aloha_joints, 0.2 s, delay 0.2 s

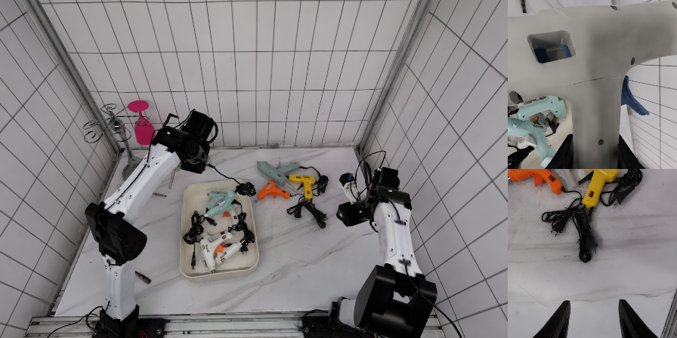R joints -20 77 65 -56 -18 -36, 297 -358 159, 43 18 -89, 33 -94 -3, 47. L joints -29 119 129 -71 -18 -101, 457 114 246, 55 5 -83, 82 -24 53, 37. Camera -134 -61 891, 65 0 -76, -1 -100 -1
[-0.508, 2.074, 2.258, -1.245, -0.311, -1.766, 0.40, -0.356, 1.346, 1.130, -0.977, -0.322, -0.621, 0.50]

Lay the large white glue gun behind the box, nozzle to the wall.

[-0.439, 2.191, 2.209, -1.157, -0.294, -1.687, 0.00, -0.226, 1.491, 1.204, -0.905, -0.325, -0.670, 0.51]
